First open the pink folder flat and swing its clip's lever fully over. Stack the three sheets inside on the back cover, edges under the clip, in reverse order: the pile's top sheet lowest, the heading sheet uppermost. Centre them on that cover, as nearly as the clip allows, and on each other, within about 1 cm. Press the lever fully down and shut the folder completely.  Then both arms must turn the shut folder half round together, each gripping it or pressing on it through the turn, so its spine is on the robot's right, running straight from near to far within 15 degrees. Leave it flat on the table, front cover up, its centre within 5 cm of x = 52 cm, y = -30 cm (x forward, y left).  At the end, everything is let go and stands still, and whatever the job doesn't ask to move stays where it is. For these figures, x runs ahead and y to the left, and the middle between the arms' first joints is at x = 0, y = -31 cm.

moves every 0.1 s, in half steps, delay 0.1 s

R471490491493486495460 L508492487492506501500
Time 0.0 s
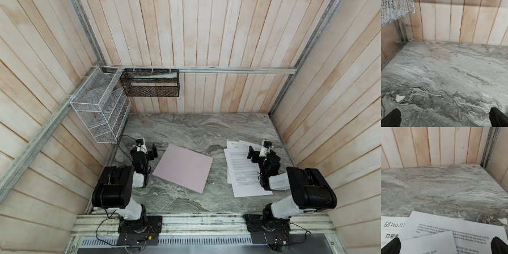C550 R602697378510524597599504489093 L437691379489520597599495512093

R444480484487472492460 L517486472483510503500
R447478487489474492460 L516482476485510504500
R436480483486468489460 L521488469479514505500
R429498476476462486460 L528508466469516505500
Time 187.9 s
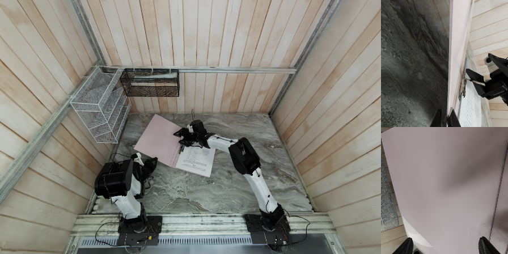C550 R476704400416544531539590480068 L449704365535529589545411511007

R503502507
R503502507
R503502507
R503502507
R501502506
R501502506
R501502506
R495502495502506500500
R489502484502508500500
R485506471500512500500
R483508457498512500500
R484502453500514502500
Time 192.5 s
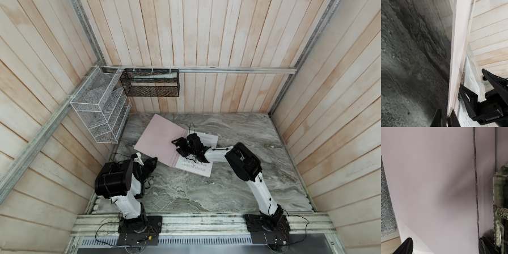C550 R473708389423541549533591476068 L449704365535529589545411511007

R503516496
R503516496
R503516496
R503514496
R503514496
R503514496
R503514496
R503514496
R503514496
R503514496
R503514496
R503514496
R503488496
R503464496
R503440496
R502418502
R519400509512488498495 L504490499508506515500
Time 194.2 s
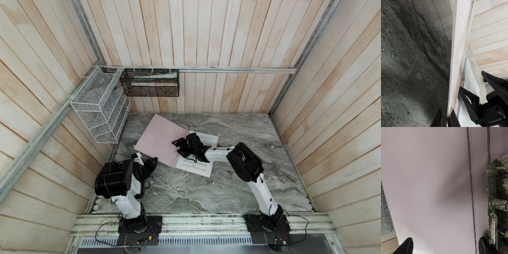C550 R474708386425547546538588472067 L449704365535529589544411511007

R538384516527478496495 L509480497515512529500
R557372526539468496492 L515468494523512542500
R567358536548464502492 L521462493526512549500
R541354547549474512492 L518474491520508538500
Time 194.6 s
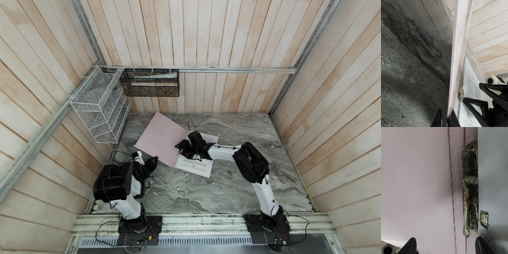C550 R482709381427559535553581473059 L451701365535527590555416503007

R506352548549482522492 L508488491510504524500
R480358545546488528492 L499498494504502513500
R497354542551480523492 L510488489509504522500
R498354546549484524492 L510488488509504520500
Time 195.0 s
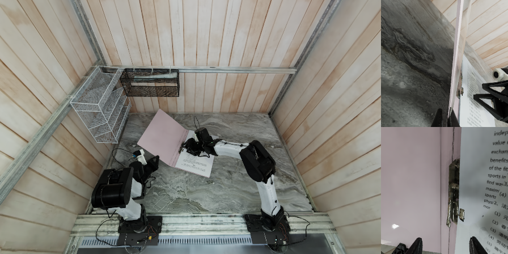C550 R489707381427562530559579481047 L453699365535525590565424496006

R494354548548488526492 L508492489507504517500
R486356557546494530492 L501498492503502509500
R483362556543498532492 L501500494
R483364556541500531492 L501500492
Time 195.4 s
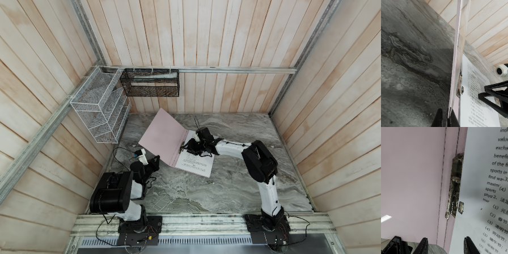C550 R491706380426562526561578487035 L454697364535525591569428493006

R482364558541500531492 L501500492
R481368556539502531492 L501500494
R504378549545488522492 L512490490508504515500
R499404540538488516492 L512492492508504515500
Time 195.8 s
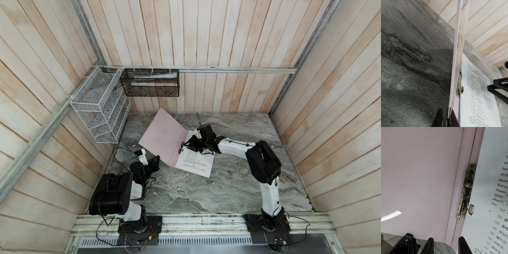C550 R492698382423557530558581493023 L454697364535524591571430492006

R521426532537480508492 L518486489510506524500
R529446521534478502492 L518486491512504526500
R533458512531476497493 L520484489513506529500
R521464510524482500494 L512490492509502520500
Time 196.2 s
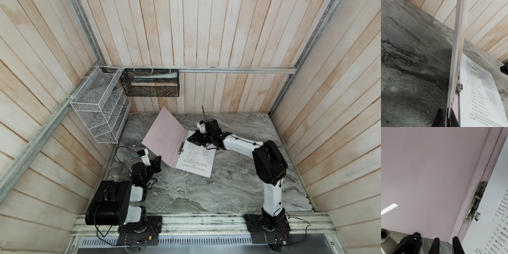C550 R497689386420552530557582508011 L458695362535523591578439485005

R513470506522482500495 L507492495507502517500
R509476508520482499495 L509492495506502515500
R511476510520484501500 L509492495506502515500
R512470514520486501500 L509494495506500513500
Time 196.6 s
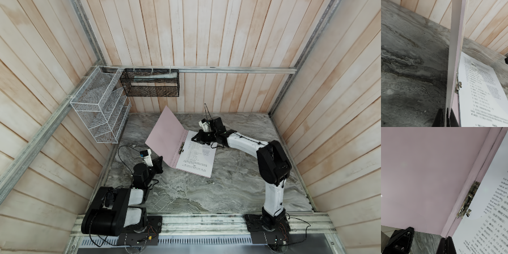C550 R502688385420554526559579517000 L460693360535523591583448481005

R508466513522488504500 L507494497506500511500
R506464513522488504500 L507494497506500511500
R504466513520490503500 L507494497505502509500
R506468515520490503500 L507494497505502509500
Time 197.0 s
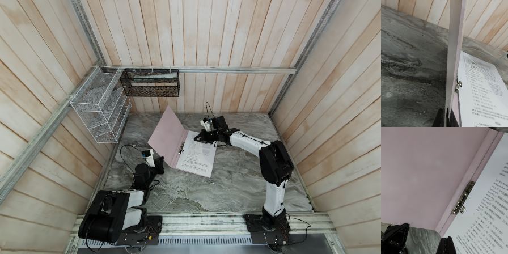C550 R505688385420555524559577523000 L462693360535523591586454478004

R499472516517492505500 L504496499503500507500
R493472515515494507500
R489474516513496508500 L500498500500498500506
R487472516513498508500
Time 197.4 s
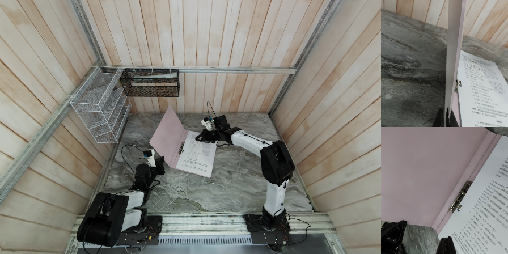C550 R507687385420555523560576527000 L463692359535523591588458477004

R487472518513500508500
R489474518513500508500
R489476516511500508500
R489480514511500508500
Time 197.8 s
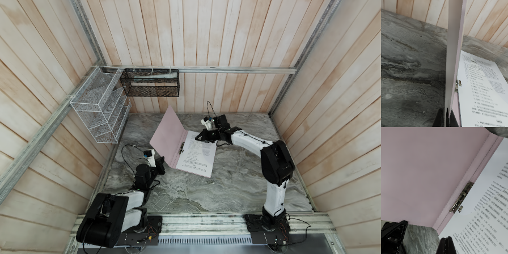C550 R506686385419554523559576528000 L463692359535523591588458477004

R492486511507500505500
R495492507
hold
hold
